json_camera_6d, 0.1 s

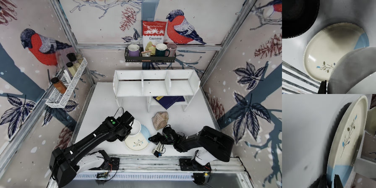R 71 341 850, -82 18 54, -51 -65 -56, 8. L -93 271 763, 18 49 85, 60 -74 30, 9. Camera 889, 0 -63 -78
{"right": {"position": [0.071, 0.341, 0.850], "rotation": [-0.249, 0.736, -0.630, -0.513, -0.652, -0.559], "gripper": 0.008}, "left": {"position": [-0.093, 0.271, 0.763], "rotation": [-0.779, -0.457, 0.430, 0.600, -0.742, 0.299], "gripper": 0.009}}

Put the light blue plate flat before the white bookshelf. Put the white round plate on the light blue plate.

{"right": {"position": [0.072, 0.333, 0.854], "rotation": [-0.266, 0.747, -0.609, -0.493, -0.648, -0.580], "gripper": 0.023}, "left": {"position": [-0.090, 0.277, 0.767], "rotation": [-0.791, -0.476, 0.385, 0.595, -0.748, 0.296], "gripper": 0.003}}
